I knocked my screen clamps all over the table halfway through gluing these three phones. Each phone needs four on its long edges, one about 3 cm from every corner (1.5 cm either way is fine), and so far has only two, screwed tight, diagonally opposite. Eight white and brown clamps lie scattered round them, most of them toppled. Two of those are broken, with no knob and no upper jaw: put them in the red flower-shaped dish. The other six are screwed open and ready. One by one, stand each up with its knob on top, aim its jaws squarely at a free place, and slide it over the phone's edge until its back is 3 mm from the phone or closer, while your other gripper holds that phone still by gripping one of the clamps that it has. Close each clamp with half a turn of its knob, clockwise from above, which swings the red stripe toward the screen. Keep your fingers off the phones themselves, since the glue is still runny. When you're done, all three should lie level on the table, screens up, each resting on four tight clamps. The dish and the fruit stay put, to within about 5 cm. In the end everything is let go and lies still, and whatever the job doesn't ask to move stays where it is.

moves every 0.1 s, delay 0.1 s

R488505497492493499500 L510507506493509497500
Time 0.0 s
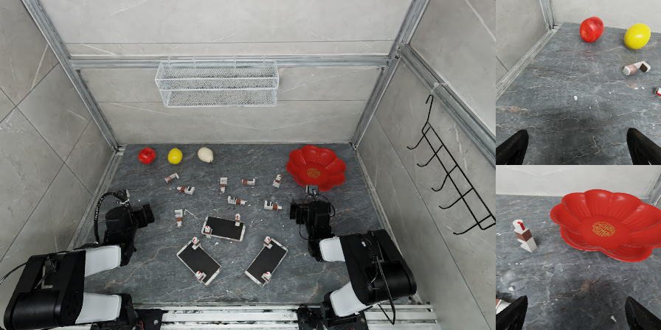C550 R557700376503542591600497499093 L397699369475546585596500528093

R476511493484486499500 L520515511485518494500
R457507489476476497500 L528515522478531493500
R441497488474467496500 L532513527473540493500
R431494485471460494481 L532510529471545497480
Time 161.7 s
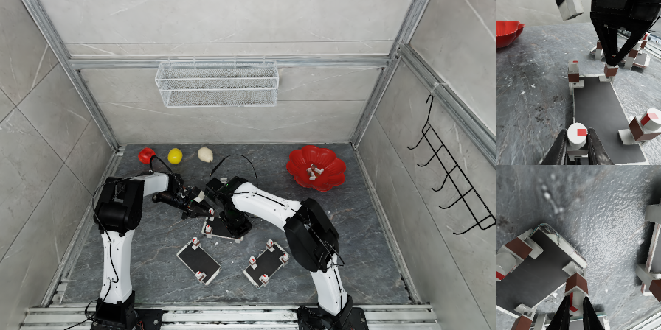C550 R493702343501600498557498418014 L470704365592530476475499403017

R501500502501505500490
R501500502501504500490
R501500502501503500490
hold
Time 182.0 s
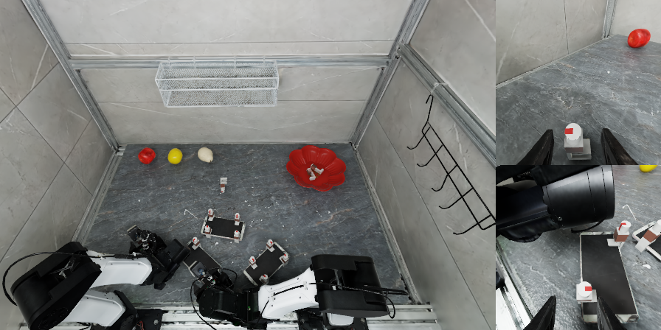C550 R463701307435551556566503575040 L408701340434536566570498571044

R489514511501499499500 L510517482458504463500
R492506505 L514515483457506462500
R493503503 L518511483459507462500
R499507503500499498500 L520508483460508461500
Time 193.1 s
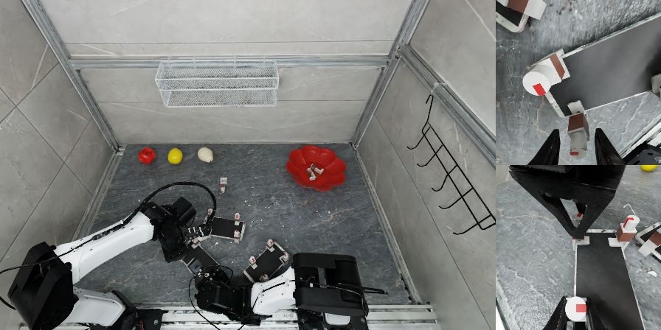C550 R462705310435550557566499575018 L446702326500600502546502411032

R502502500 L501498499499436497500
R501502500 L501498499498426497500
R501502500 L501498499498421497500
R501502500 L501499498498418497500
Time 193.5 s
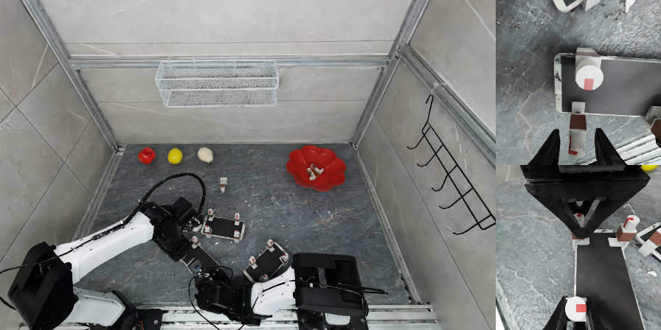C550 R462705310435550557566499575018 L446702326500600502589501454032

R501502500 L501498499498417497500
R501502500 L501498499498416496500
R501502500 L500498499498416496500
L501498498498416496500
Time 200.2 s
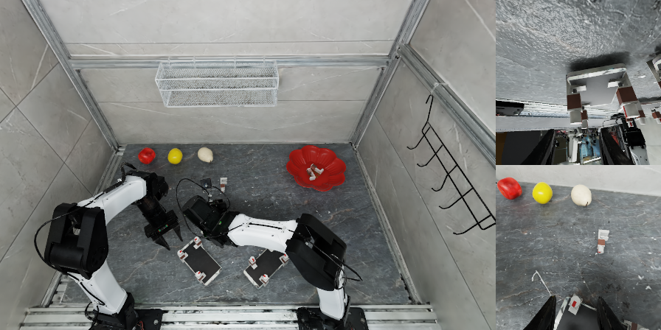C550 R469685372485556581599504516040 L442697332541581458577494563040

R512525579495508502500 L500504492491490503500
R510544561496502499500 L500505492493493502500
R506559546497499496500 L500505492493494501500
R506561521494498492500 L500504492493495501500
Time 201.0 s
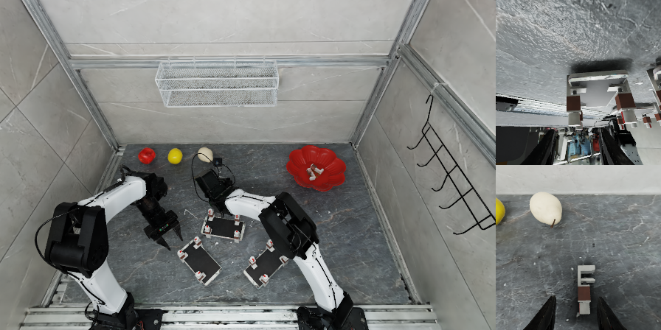C550 R473699399492556582600505507040 L443698331542580457574498568040

R510526493493499494500 L500501495496497501500
R511526493493500494500 L500500496497499500500
R511527492493500494500 L500499497
R511527492493500494500 L500499497
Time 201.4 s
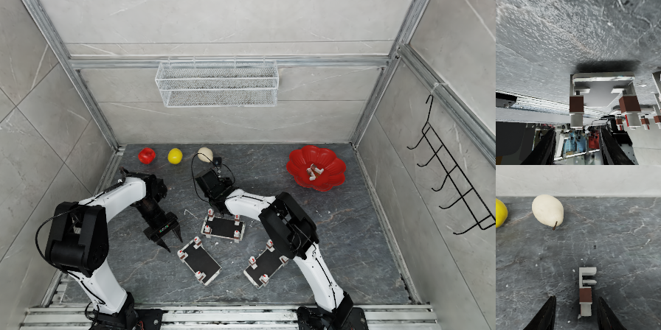C550 R473699399491556583600505507040 L443698330543579456572500570040

R511527492492500494500 L500499498
R511526492493500494500 L499499498
R509524493493500494500
R507519494495500495500
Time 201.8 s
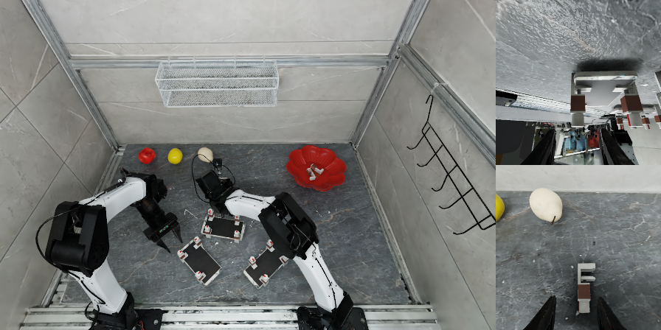C550 R474702398493559581600502508040 L443698330543579455572501570040

R504512496496500497500
R503503498
R501498500
R500496501
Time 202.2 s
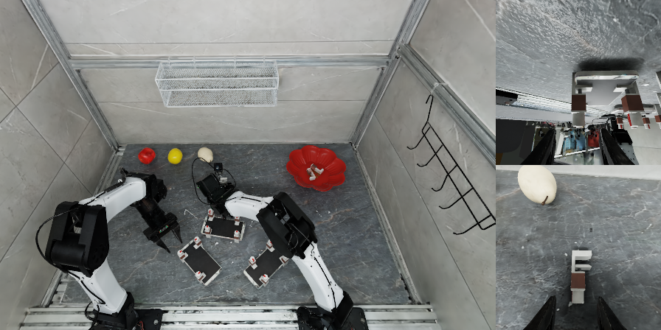C550 R475706396494562578600499508040 L443698330543578455572501570040

R500496502
R500496502
R500496502
R499496502
R499496501
R499496501
R498496501
R496498509502500503500
R493500516504500504500
R492507520504500504500
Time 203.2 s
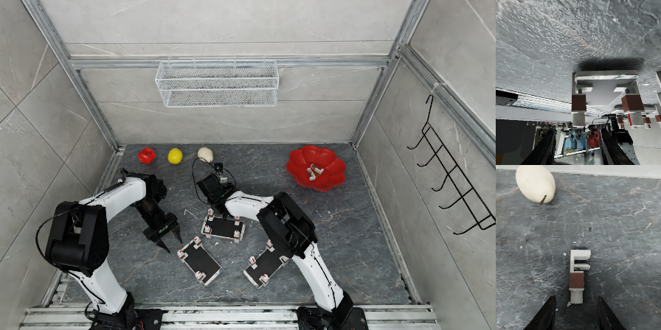C550 R476706397494562578600500507040 L442698330543578455572501569040

R492514522504500504500
R494515516502499501500
R494512511
R494503508
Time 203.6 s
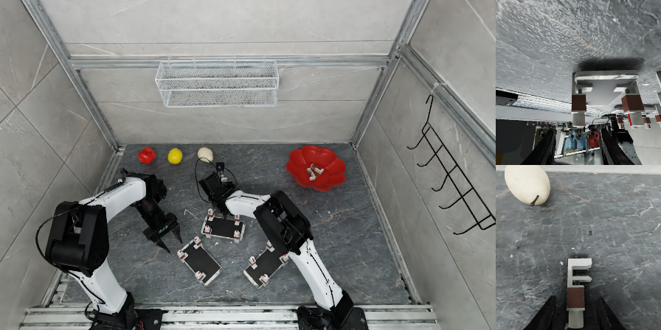C550 R476712402495562578600501506040 L442698330543578455572501569040

R493497507503499501500
R496500504502499500500
R498506501500499499500
R499507501
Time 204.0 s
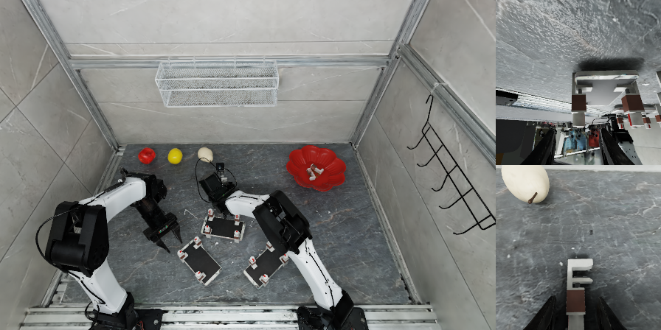C550 R475712402494561579600501506040 L442698330543578455572501569040

R499507501
R499507501
R499507501
R499507501
R499506501
R499502501
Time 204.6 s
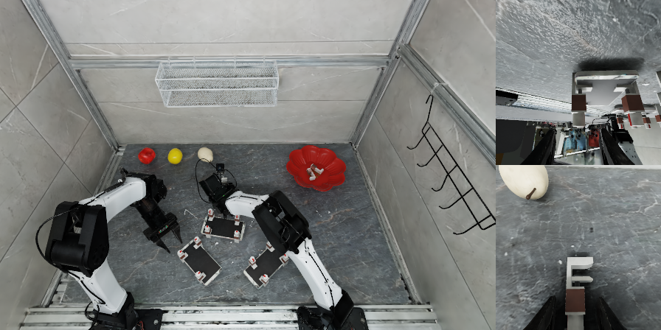C550 R476714402495562578600500506040 L442698330543578455572501569040

R498498501
R498496502
R498496501
R499497501
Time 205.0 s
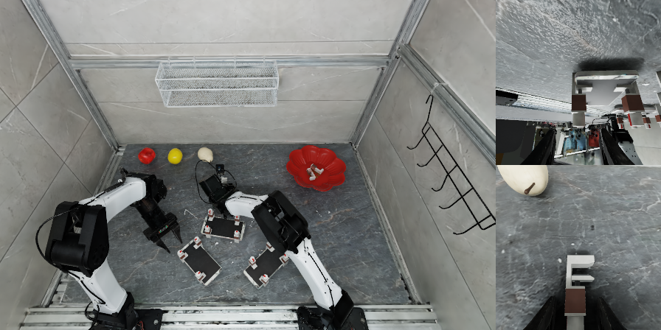C550 R475714402495562578600500507040 L442698330543578455572501569040

R499497501
R499497501
R499498500
R499498500
R499498500
R499498500501500500460
R500498500501500500460
R500499500501500500482
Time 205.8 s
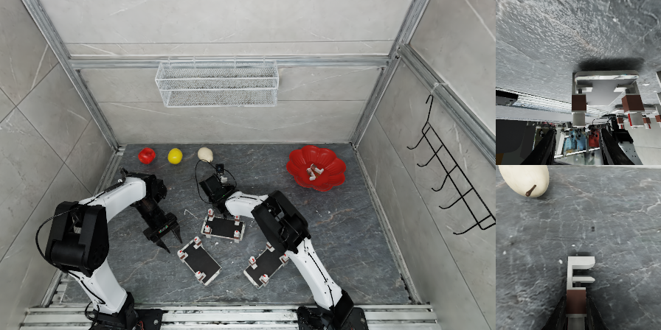C550 R475714402494562579600500507017 L442698330543579455572501569040

R500499500500500500484
R500499500500500500484
R501499500500500500484
R502493499499500499490
R502487498498500498490
R503470492498497496490
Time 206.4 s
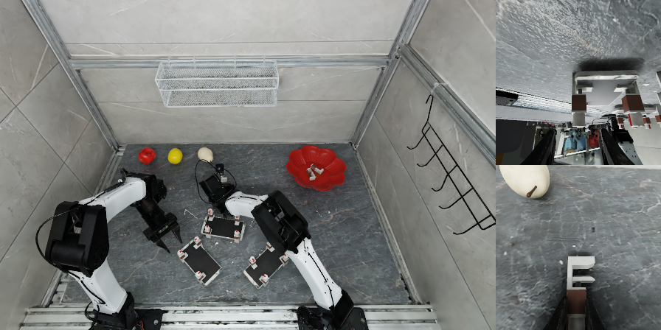C550 R475714402494562578600500507017 L442698330542579455572501569040

R504453485498494494490
R507442468499478480490
R509434454500464467490
R509441442500452454490
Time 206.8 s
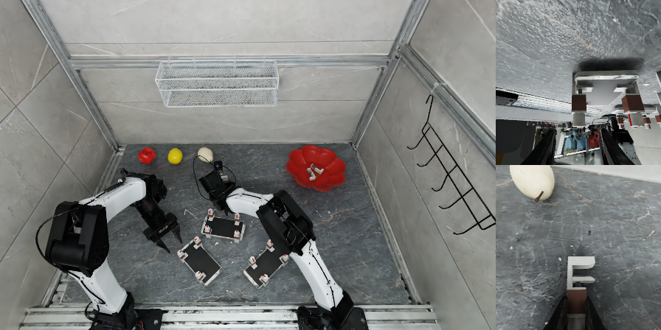C550 R478703397493564577597486520017 L442698330542579455572501569040

R506454438499446446490
R506473435498444441490
R511487432498444438490
R515496429498443436490
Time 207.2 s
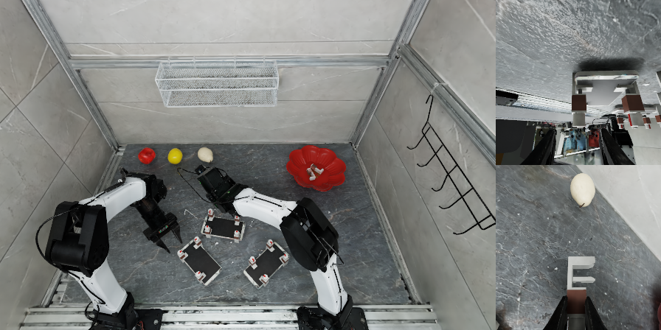C550 R478688381486567573557445561017 L442698330542579455572501569040

R517498428498443437490
R518499428499443437490
R521500429500444437490
R524502429501444437490
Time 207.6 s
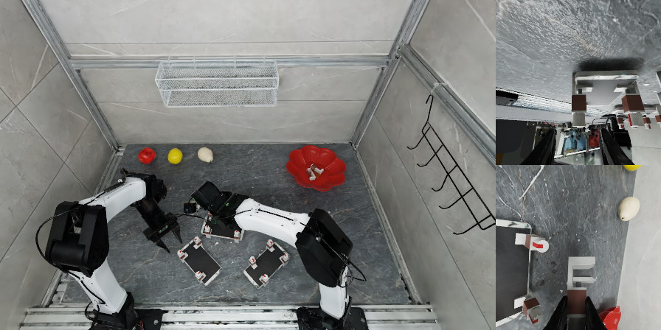C550 R478686361487574566481433572017 L442698330542579455572501569040

R526504431501445436490
R523507437503446439490
R519510444504447441490
R512531459505451447490
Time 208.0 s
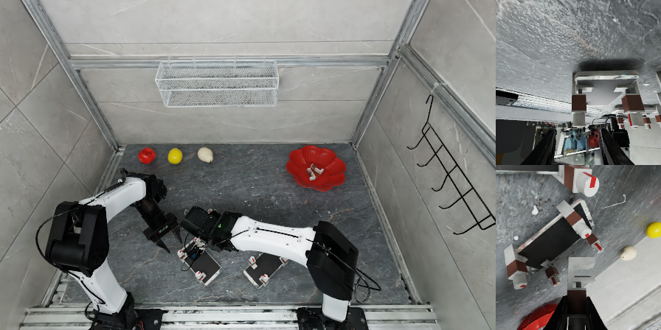C550 R478687341491578562418459539017 L442698330542579455572501569040

R505549473505454451490
R507555487504468464490
R508554496502480475490
R511536498501490484490
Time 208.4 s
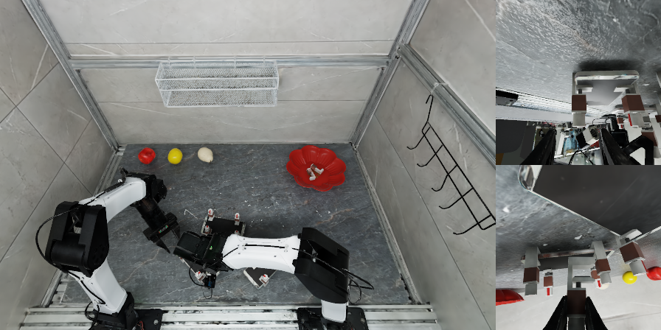C550 R478701335495578562401490505017 L442698330542579455572501569040

R511520498501495490490
R512512498500497491490
R516512496500498490490
R518513496499499490490
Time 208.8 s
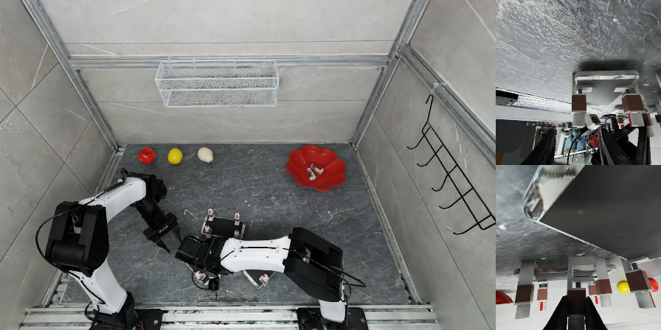C550 R476703335493578562400491500017 L442698330542579455572501569040

R518513496499499490490
R518512496499500490490
R518512496499500490490
R518512496499500491490
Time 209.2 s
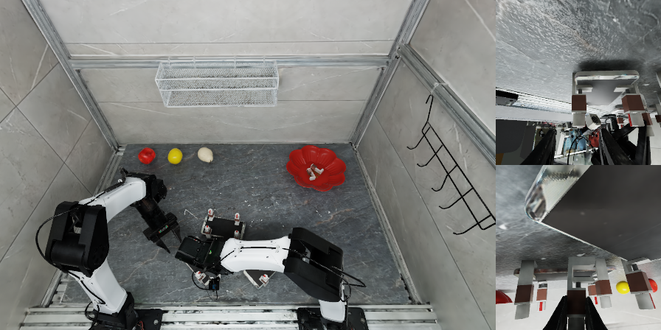C550 R476703335494578562400492500017 L442698330542579455572501569040

R517511496499500491490
R513508497500500492490
R507504498500500495490
R503501499
